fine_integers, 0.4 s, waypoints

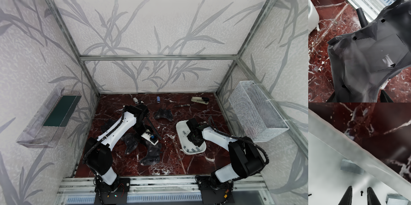R 256 -232 22, 15 -11 -98, -72 -70 -3, 18. L 199 88 176, -35 -40 -85, -74 67 -2, 52. Camera -82 64 912, 62 -2 -79, -2 -100 0
25640,-23155,2249,28408,-12038,2759,1839,19932,8762,17589,10477,-23949,3253,5227

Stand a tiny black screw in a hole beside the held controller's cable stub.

25360,-23163,1834,27978,-13071,2587,1202,19931,8763,17589,10463,-23958,3238,1114
